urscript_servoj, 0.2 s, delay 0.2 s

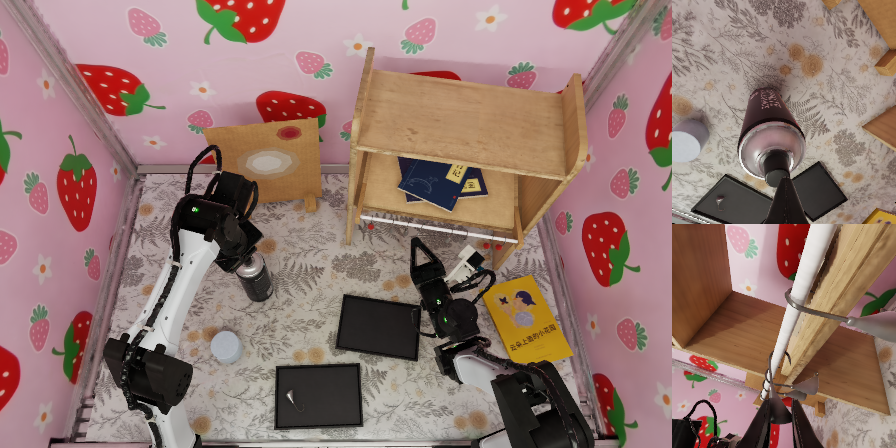R joints 19 92 27 72 2 73, 405 -173 228, 95 29 12, 20 -25 -95, 17. L joints -17 113 117 -82 0 -63, 395 190 218, 19 -6 -98, 71 -68 18, 0. Camera 0 0 1085, 47 0 -88, -1 -100 0
servoj([0.3365, 1.6093, 0.4733, 1.2618, 0.0330, 1.2683]) # right
rq_move(208) # right
servoj([-0.2908, 1.9782, 2.0479, -1.4380, -0.0068, -1.0977]) # left
rq_move(255) # left

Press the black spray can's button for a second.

servoj([0.3353, 1.6058, 0.4740, 1.2625, 0.0310, 1.2678]) # right
rq_move(255) # right
